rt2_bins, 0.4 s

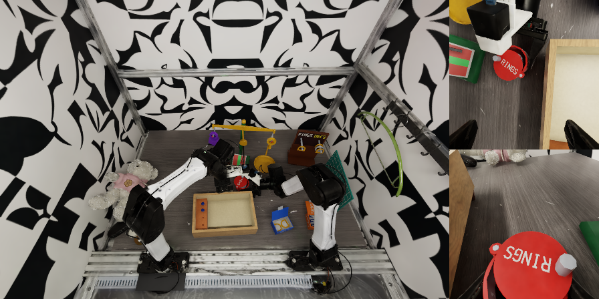R 338 -38 32, 17 91 -38, 98 -20 -3, 66. L 292 40 168, 17 -37 -91, -98 -9 -15, 88. Camera -123 63 903, 62 -1 -78, -1 -100 0

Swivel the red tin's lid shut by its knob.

0 129 128 128 129 127 128 2 129 130 128 122 144 183 0
